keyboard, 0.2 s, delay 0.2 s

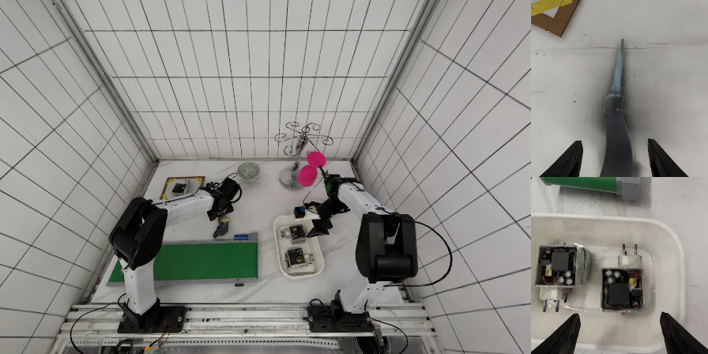R 156 697 341, -52 84 -11, -18 2 98, 77. L -210 763 447, -23 90 38, 88 2 47, 57. Camera 800, 0 76 65, 100 0 0

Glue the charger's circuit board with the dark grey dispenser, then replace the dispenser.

L> f3 x6
